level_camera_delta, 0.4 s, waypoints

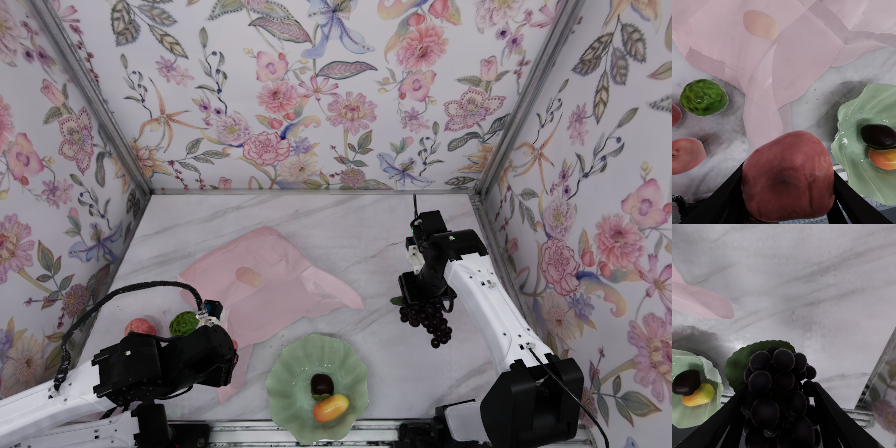R 192 714 383, -2 99 15, 98 -1 19, 62. L -237 739 261, 13 87 47, 98 -5 -17, 65. Camera 884, 0 77 64, 100 -1 0

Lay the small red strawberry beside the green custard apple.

R500500500500500500490 L459515516501523500495
